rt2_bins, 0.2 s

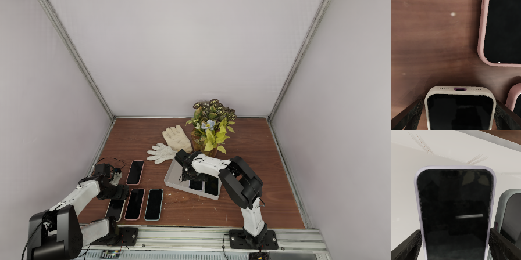R 282 -52 22, 20 -6 -98, -3 -100 5, 80. L 184 347 16, 16 1 -99, 3 -100 -1, 88. Camera -111 -77 880, 65 3 -76, 2 -100 -2

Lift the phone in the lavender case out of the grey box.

0 128 129 128 128 129 127 147 128 128 128 128 128 128 19
